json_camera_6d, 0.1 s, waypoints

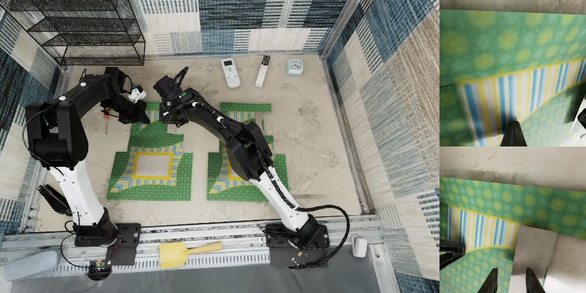R -193 -106 880, -41 11 90, 91 2 41, 26. L -281 -97 890, 42 36 83, 91 -16 -39, 0. Camera 807, 1 -37 -93
{"right": {"position": [-0.193, -0.106, 0.880], "rotation": [-0.023, -0.994, 0.110, 0.910, 0.025, 0.413], "gripper": 0.026}, "left": {"position": [-0.281, -0.097, 0.890], "rotation": [0.009, -0.921, 0.388, 0.906, -0.157, -0.393], "gripper": 0.000}}

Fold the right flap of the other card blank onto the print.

{"right": {"position": [-0.196, -0.099, 0.893], "rotation": [-0.040, -0.992, 0.119, 0.888, 0.020, 0.460], "gripper": 0.026}, "left": {"position": [-0.276, -0.111, 0.866], "rotation": [0.009, -0.932, 0.363, 0.885, -0.162, -0.436], "gripper": 0.000}}
